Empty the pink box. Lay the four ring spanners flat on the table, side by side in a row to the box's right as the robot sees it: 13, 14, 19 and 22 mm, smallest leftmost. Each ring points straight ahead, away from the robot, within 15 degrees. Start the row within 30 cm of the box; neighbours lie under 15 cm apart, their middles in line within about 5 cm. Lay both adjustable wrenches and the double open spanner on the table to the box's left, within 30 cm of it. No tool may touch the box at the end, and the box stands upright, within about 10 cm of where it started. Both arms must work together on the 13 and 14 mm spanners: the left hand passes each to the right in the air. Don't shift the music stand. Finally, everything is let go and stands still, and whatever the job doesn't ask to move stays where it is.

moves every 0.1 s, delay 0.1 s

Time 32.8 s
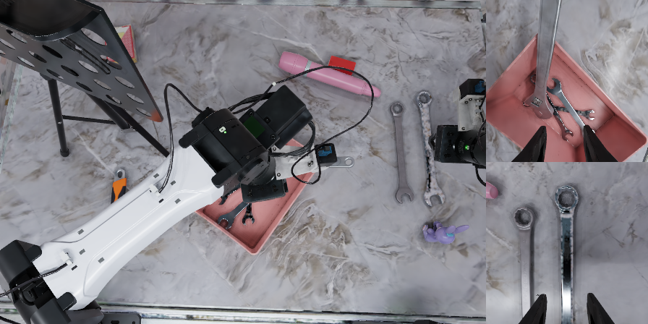C575 R601675307499591541600502497038 L515657286529596503507501400039

L518518514495525500500
L509514502495517500500
L505510494494511500500
L501508489494507500500
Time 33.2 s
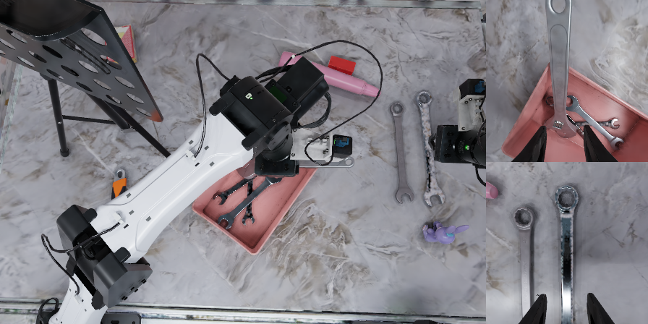C575 R601675307499591541600502497038 L519660292529596498489501401039

L503507491495505499500
L505507494495503498500
L506507495496502498500
L505507496496502498500
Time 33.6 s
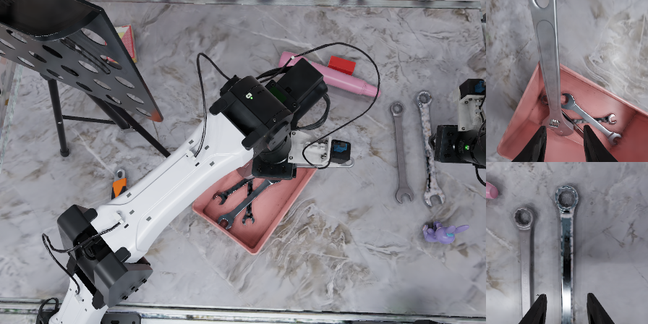C575 R601675307499591541600502497038 L519660290529596495486499401039

L503506497497501499500
L502504498
hold
hold
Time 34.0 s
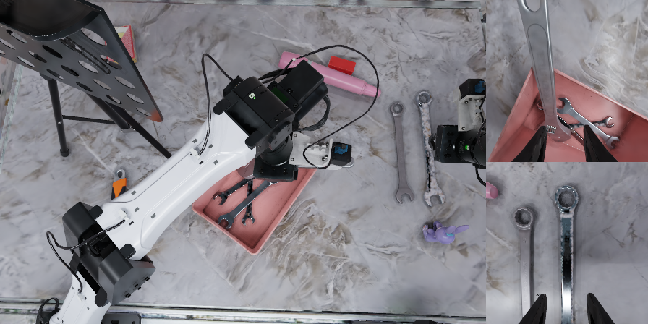C575 R601675307499591541600502497038 L519661290530595492485496401039

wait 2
L495514508500500503500
L490527515499500505500
L488537519499501507494
L488539520500501507494
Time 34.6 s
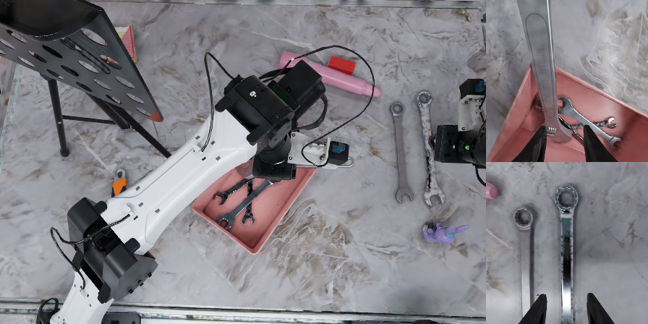C575 R601675307499591541600502497038 L518668292526596489485493401037

L493529515502501505500
L498520510503502503500
L500515506503501502500
L500515504503501502500
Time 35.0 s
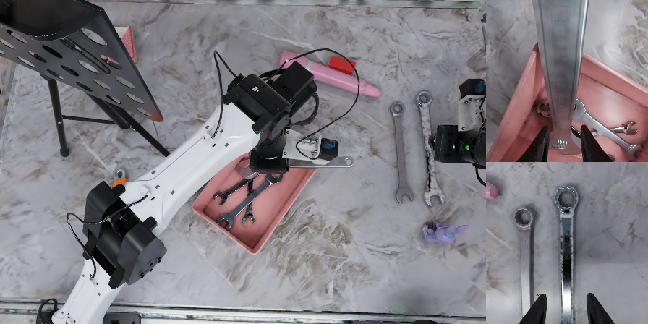C575 R601675307499591541600502497038 L517675295524596489485492401034

L499513502502500502500
L499509502502501502500
L499504503503500502500
L499503503503500502500
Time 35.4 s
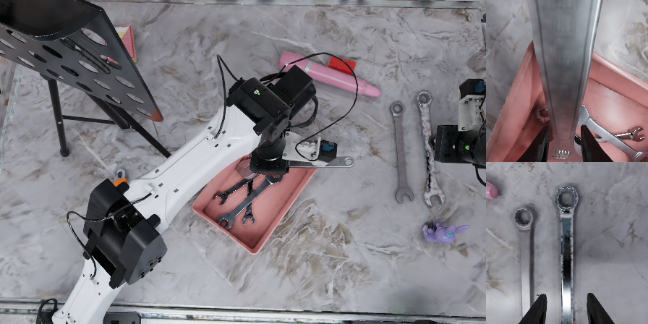C575 R601675307499591541600503497038 L517678295524596489484492402034

L498503502502500502500
L498503501502500503500
L498502500
L499502500
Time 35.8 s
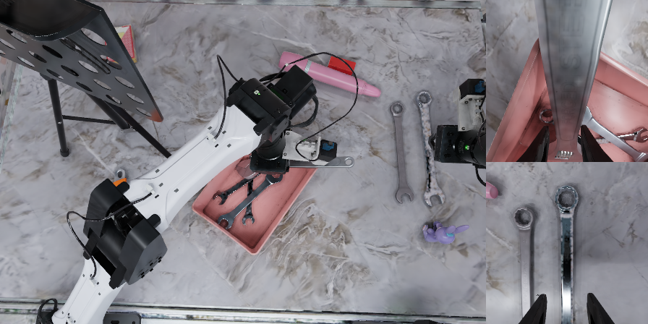C575 R601675307499591541600503497038 L517678296523597490485494401034

hold
hold
hold
hold
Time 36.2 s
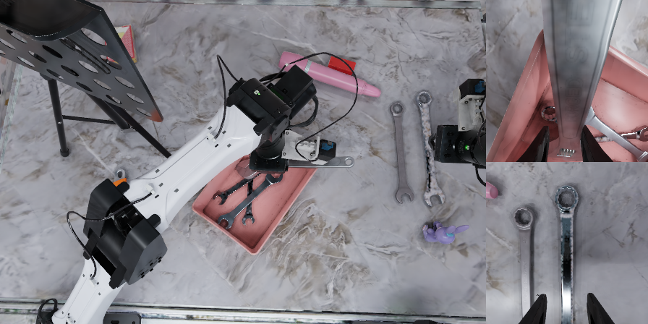C575 R601675307499591541600503497038 L516678296522597492485495401034

L500500499499500500466
L500500499499500500466
L501500501500500499478
L501500502501500499478
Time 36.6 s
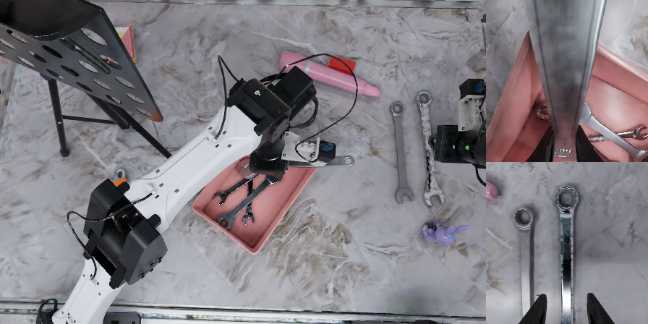C575 R601675307499591541600503497038 L516678296522597490485493401023

L501500502501500499478
L503488500501500500490
L505475499501500501490
L508457500510499502490
L510440498520498502490
L508431493523496503490
L505421491523495503490
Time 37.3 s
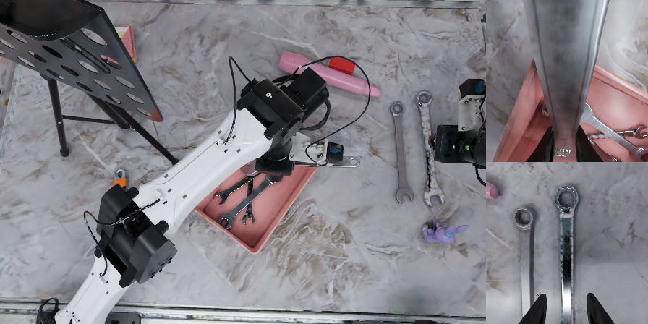C575 R601675307499591541600503497038 L519674295514599499484502401023

L492420479515484500490
L478423469507474498490
L466436461502469494490
L461447461502469490490
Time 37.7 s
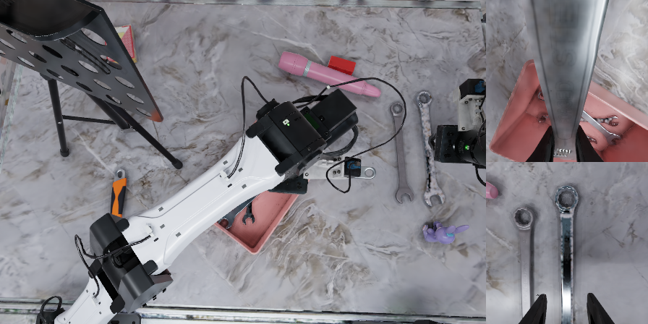C575 R601675307499591541600503497038 L518663287510599508495508400023

L457459460498466496490
L457464461494463502490
L453470460493458503490
L440478450492456505490
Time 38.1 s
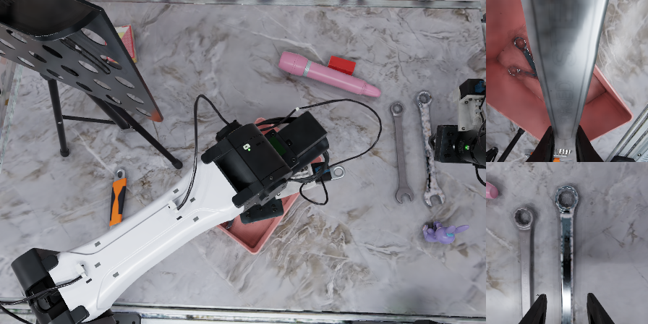C575 R601675307499591541600503497038 L503656274503600504531502405023

L425482442492454506490
L424480445495453504490
L427491455499450501490
L427504464500448499490
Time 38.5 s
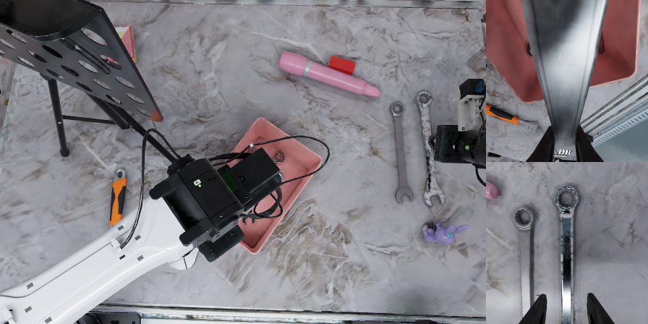C575 R601675307499591541600503497038 L478656256492600495568501426023

L432523477498448501490
L440534488495449503490
L452543501494454503490
L460547508495458503490
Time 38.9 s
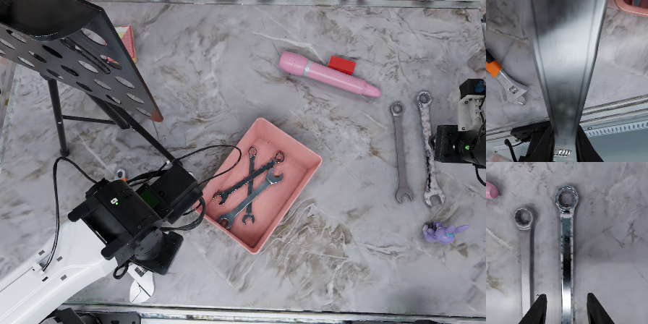C575 R601675307499591541600503497038 L455668250489598483595505470023

L472541510498471501490
L480536511499481500490
L491525508501491498490
L496519506502495498490
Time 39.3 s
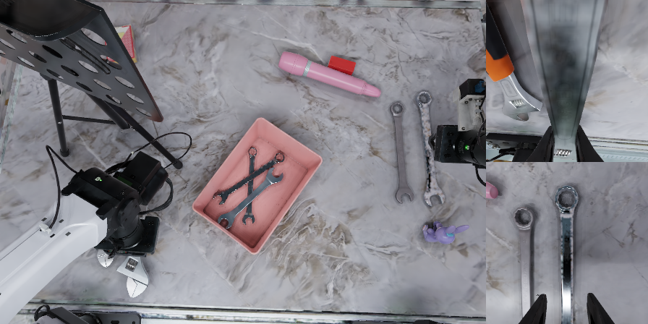C575 R601675307499591541600503497038 L447683253491597477600508495023

L500512502502498498490
L500508500
L499502498
L498498497
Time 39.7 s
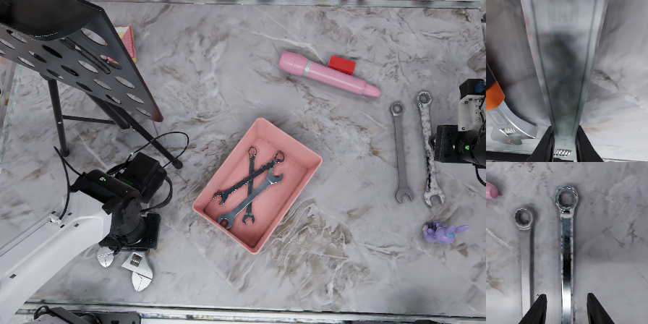C575 R601675307499591541600503497038 L447687255492598479600507496023

L498496496
L498496496
L498496496
L498496496
L498496496
L498496497
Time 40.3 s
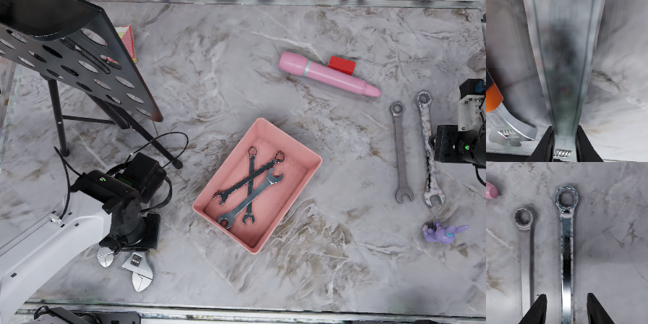C575 R601675307499591541600503497038 L447687254493597479600507496023

L498496498
L499496498
L499497498
L499498497
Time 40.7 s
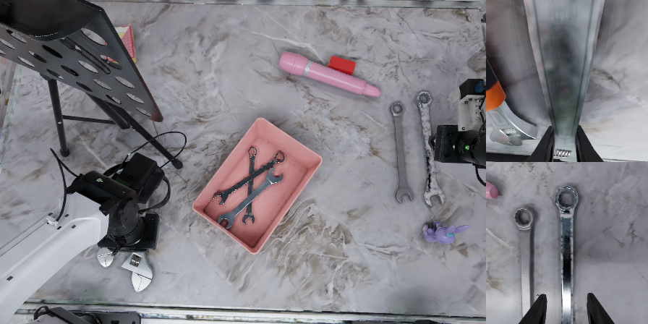C575 R601675307499591541600503497038 L447687254494598480600506497023

L499498497
L500499498
hold
hold
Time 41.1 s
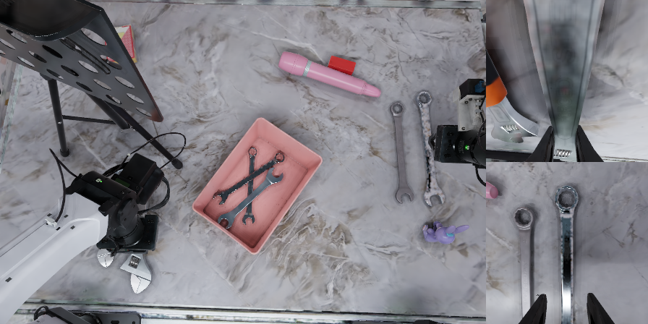C575 R601675307499591541600503497038 L447687254493597478600507497023

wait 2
L501500501500500500514
L501499501500500500512
L501500501500500500510
L501500503
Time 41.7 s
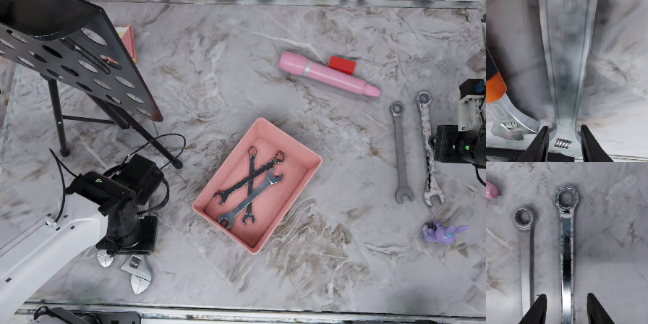C575 R601675307499591541600503497038 L446686253493597477600507497034

L502501504
L501501504
L505481505
L508461505
L525444507509509497500
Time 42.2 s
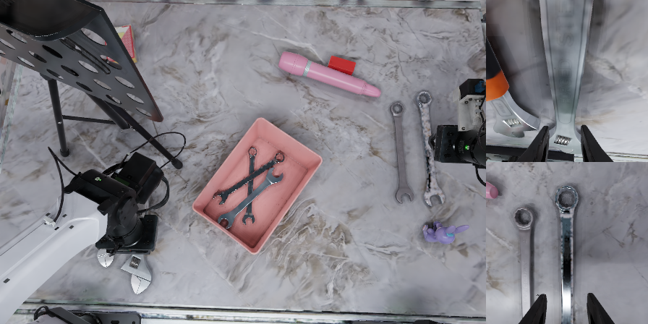C575 R601675307499591541600503497038 L448682255494598479600506497034

L538439503515519495500
L551445501519526495500
L557453507521528495500
L562466520521528495500
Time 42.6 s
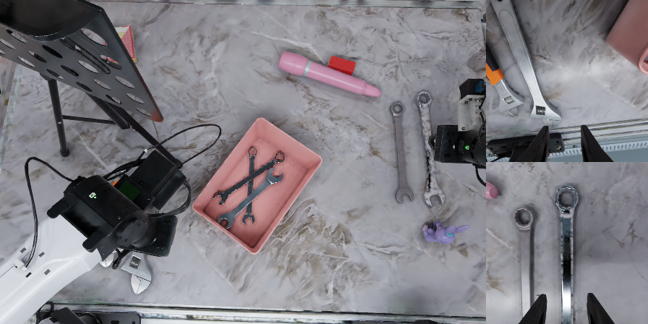C575 R601675307499591541600503497038 L465662257502600500596498472034

L565474531522528496500
L569488543521529496500
L573497550521531496500
L570513555520532495500
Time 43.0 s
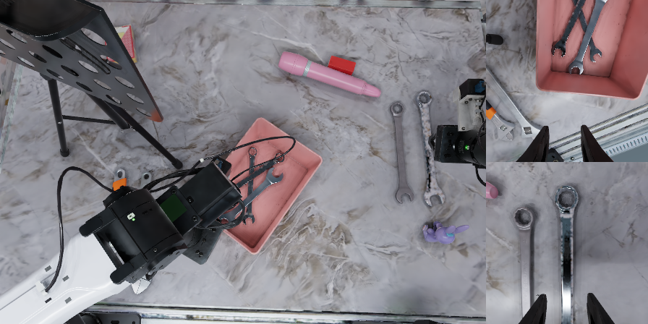C575 R601675307499591541600503497038 L486655264511598515583499445034

L566524556519533495500
L550533549514529496500
L539536543511525496500
L528530531509518495500
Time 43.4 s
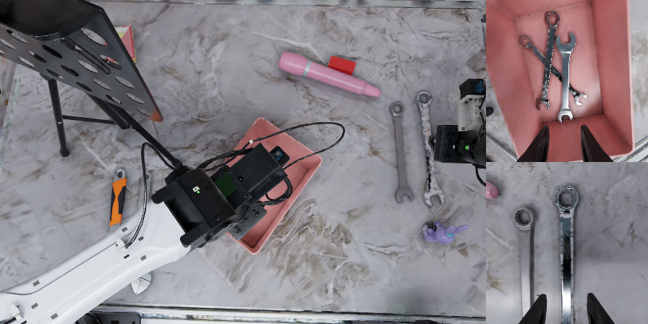C575 R601675307499591541600503497038 L500666275518597519564504423034

L519525524507512495500
L513517515505507496500
L508514510503504497500
L506511508502502498500
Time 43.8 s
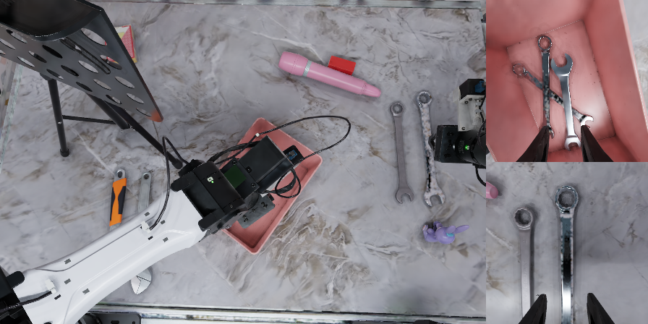C575 R601675307499591541600503497038 L504669279523595522557505418034

L504511507
L503511507
L503511506
L502510505
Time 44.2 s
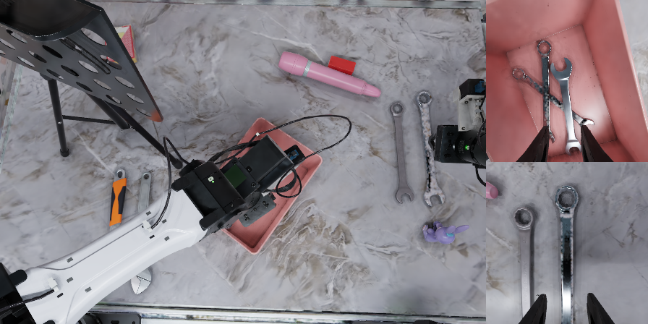C575 R601675307499591541600503497038 L505671280524594523556505418034

L502506503
L502502502
hold
hold
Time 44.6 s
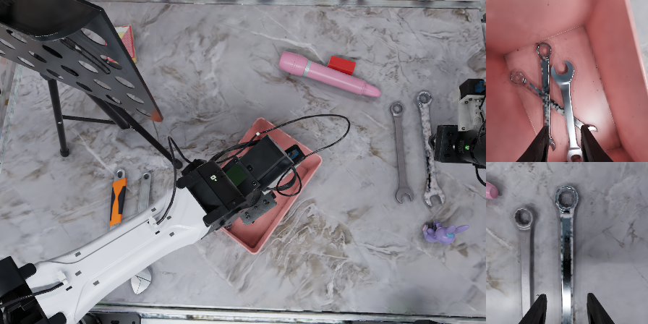C575 R601675307499591541600503497038 L506672281525594523556506417034

hold
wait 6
L505511505500500500495
L511522511501501500495
L512524511
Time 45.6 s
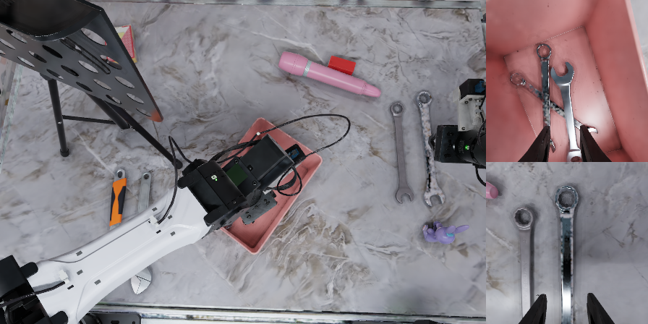C575 R601675307499591541600503497038 L506675282524595522556505417029

L511519510
L508507507503500497500
L507503506503500497500
L505505505503500498500
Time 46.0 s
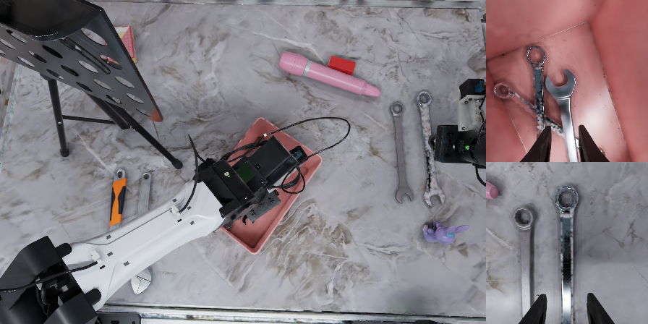C575 R601675307499591541600503497038 L508681283523595522556506417029

L505506504
L504508503
L503508503
L503508503
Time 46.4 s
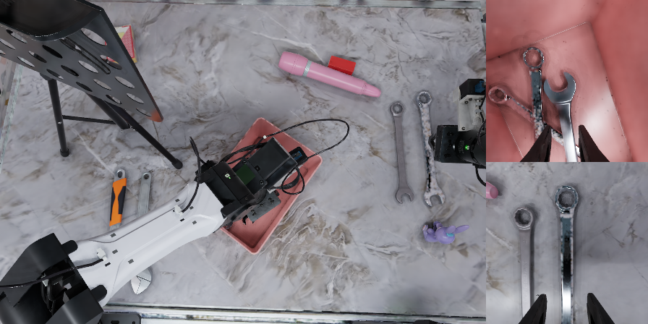C575 R601675307499591541600503497038 L508684283524594522556506417029

L504508503
L504507503
L504507503
L503506503
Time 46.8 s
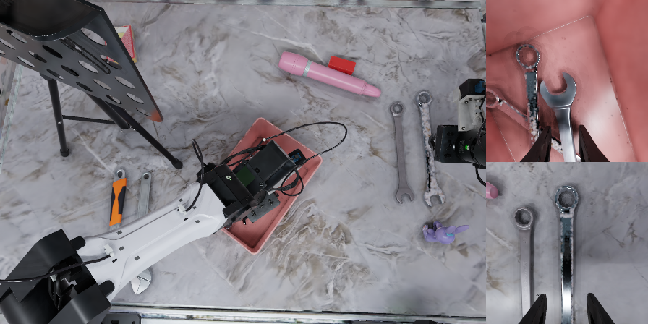C575 R601675307499591541600503497038 L508686283524594523556506417029

L503505503
L502505502
L501504501
L500503500
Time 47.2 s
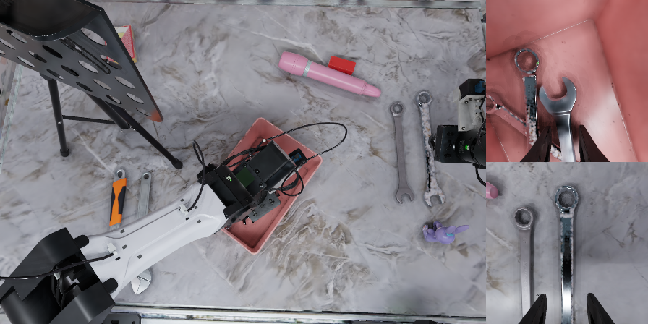C575 R601675307499591541600503497038 L509687284525594524556506417029

L500503500
L499503500
L500503500
L500503500
L500503499
L500502499
L500503499
L499503499
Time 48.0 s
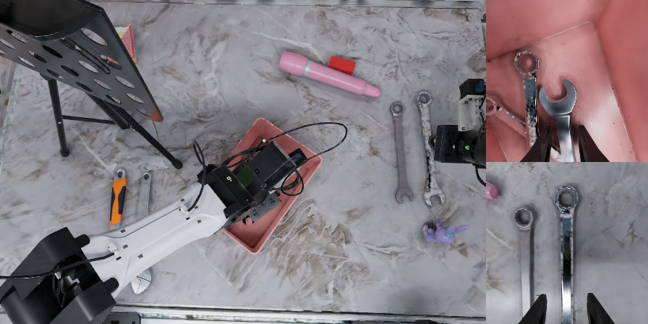C575 R601675307499591541600503497038 L509687284526594524556506417029

L500502499
L499502499
L499502499
L499502499
L499502499499500500470
L499502499499500500470
L497502500500500501485
L498502499500500501485
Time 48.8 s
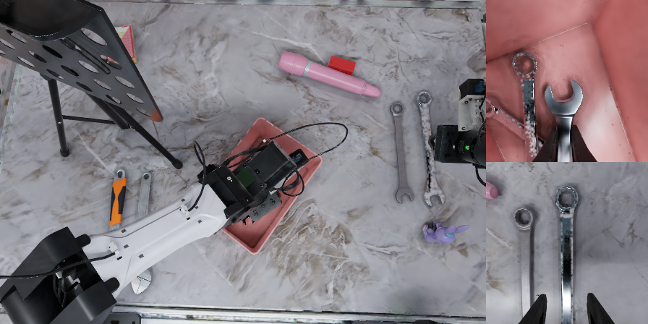C575 R601675307499591541600503497038 L510687284526593524555505417015

L498502499499500501485
L500490503
L503479506
L503458506
L503437506
L502416505502500498490
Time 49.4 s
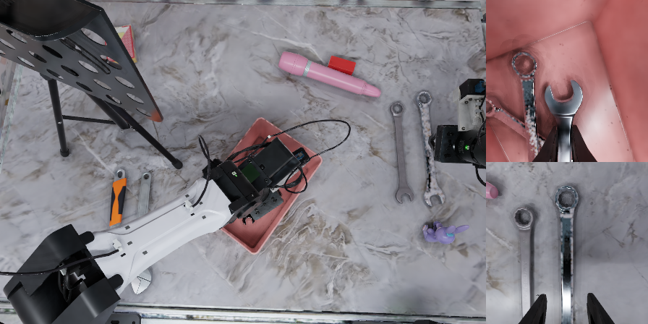C575 R601675307499591541600503497038 L510684284522595520555505417015

L500404503503500497490
L483407488503491496490
L467413472502483496490
L447432457500474496490
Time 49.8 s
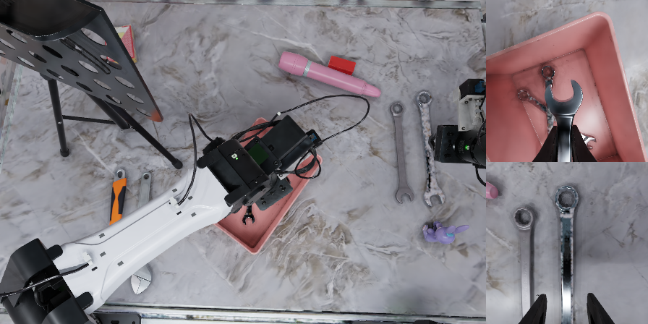C575 R601675307499591541600503497038 L509664284522595522559505420015

L437451449499467497490
L431470447498463497490
L430478452499461497490
L431490462501458495490
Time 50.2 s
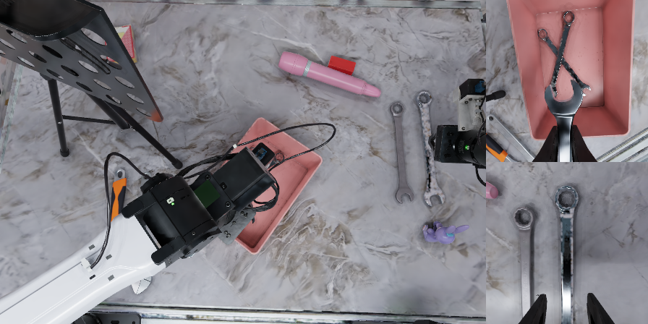C575 R601675307499591541600503497038 L488656268513596524580504441015

L431500470502456495490
L438521485505456497490
L446536499507456498490
L459544514510460499490
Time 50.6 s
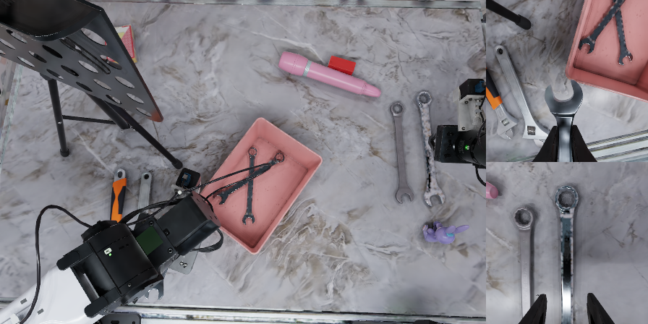C575 R601675307499591541600503497038 L466666258499597525597507476015

L471543523513464498490
L487531529514474495490
L497524531513481494490
L505513527512489493490
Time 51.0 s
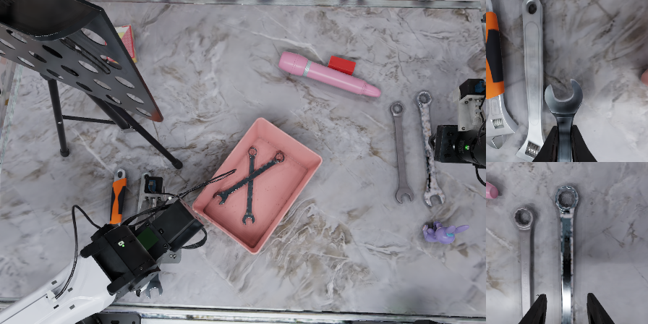C575 R601675307499591541600503497038 L457683260487596526599512504015

L507508523511493494490
L507502518510496495490
L505499515508496496490
L503495513507497496490
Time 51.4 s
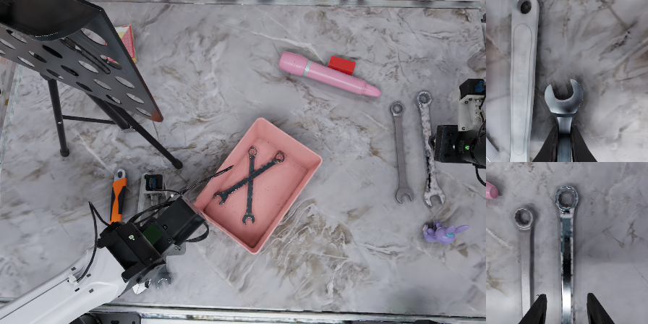C575 R601675307499591541600503497038 L459688263489595530599510508015

L502495509505497497490
L501495507504497498490
L500495506504497498490
L500495505503497498490
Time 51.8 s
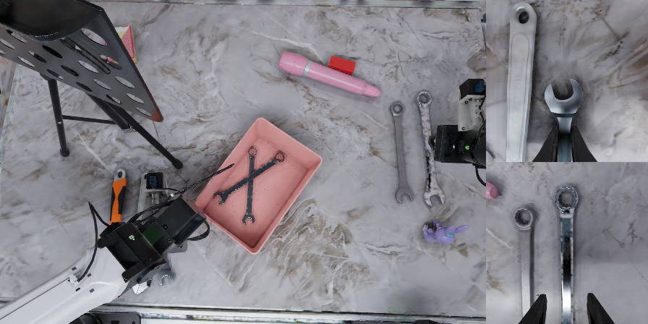C575 R601675307499591541600503497038 L459688265490594532599508508015

L500495505503498498490
L499495505503498498490
L499495504503498498490
L499495504502498499490
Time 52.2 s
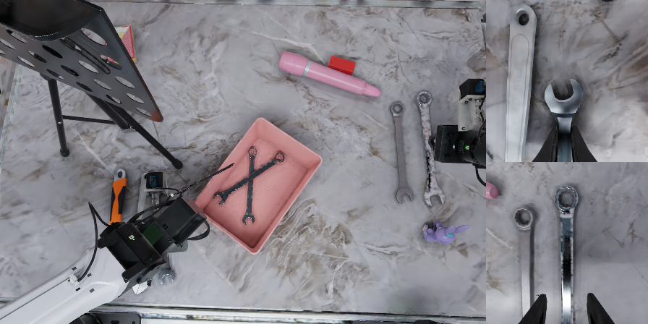C575 R601675307499591541600503497038 L459688265490594532599508509015

L499495503
L499495503
L500495502
L501495502
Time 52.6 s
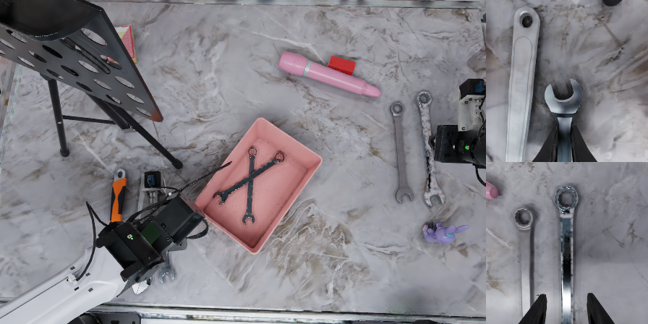C575 R601675307499591541600503497038 L459688265490594533599507510015

L502495502
L502496502
L501496502
L502497501
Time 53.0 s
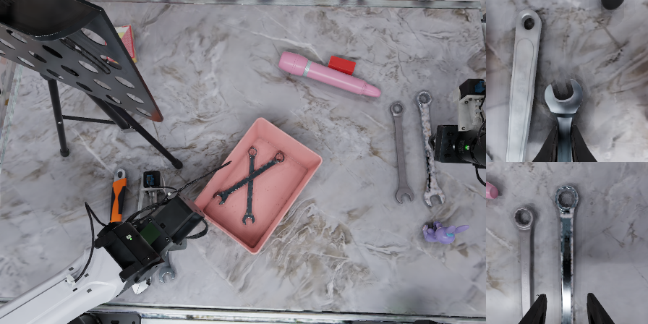C575 R601675307499591541600503497038 L459688266490594533599507511015

L502497501
L502498502
L502498502
L502499501
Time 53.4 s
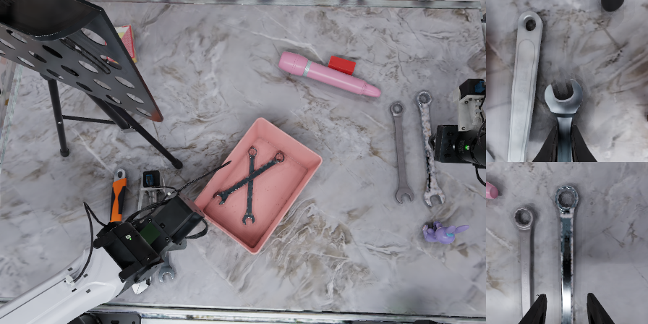C575 R601675307499591541600503497038 L459687266490594534599507511015

hold
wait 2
L500500500500500499518
L500500500501500499518
L501500500500500500516
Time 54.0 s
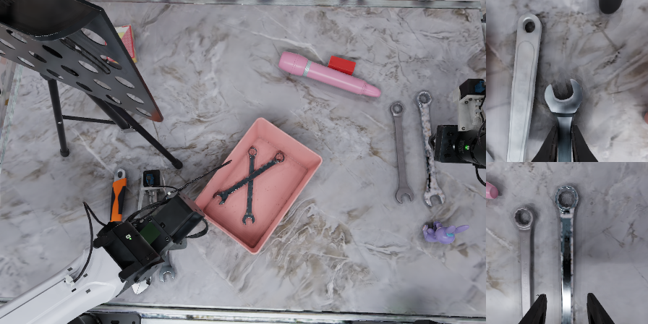C575 R601675307499591541600503497038 L459687266491593534599506511031

hold
L500502499
L499503499
L501484498
L502466497
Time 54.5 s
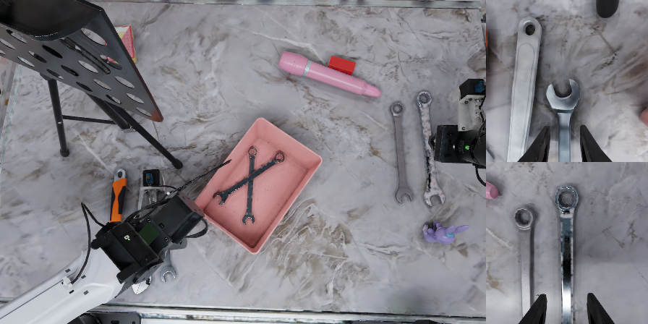C575 R601675307499591541600503497038 L459686266491593534599506511032

L512446490498511499500
L519436480497522498500
L527442474493534499500
L533453473489541501500
